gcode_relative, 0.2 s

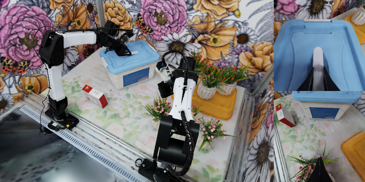R 284 -143 220, 31 61 -73, 88 -47 -2, 0. L 485 168 191, 61 -41 -67, -55 -84 1, 23. Camera -265 -341 810, 59 35 -73, 51 -86 0

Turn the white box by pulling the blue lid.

T2 G91 G1 X-12.0 Y-4.9 Z0.0 A-0.1 B0.1 C-6.7 S0.0
